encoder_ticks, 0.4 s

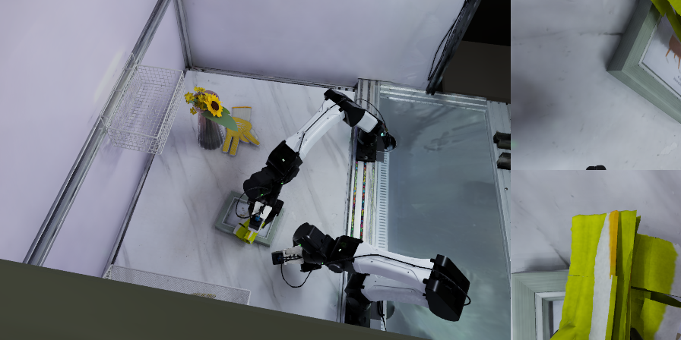R joints 51 130 109 -42 -5 -27, 332 134 63, 20 41 -89, 97 -21 12, 32. L joints -19 48 23 -30 7 -46, 209 208 60, 49 -31 -82, 29 -83 48, 0. Camera 232 718 1264, 10 -54 -84, -98 -18 0
2634,3522,3287,1570,1986,1736,32,1834,2594,2312,1704,2127,1523,0

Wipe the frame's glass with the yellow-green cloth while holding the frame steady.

2667,3611,3476,1563,2022,1765,29,1868,2431,2355,1589,2153,1545,0
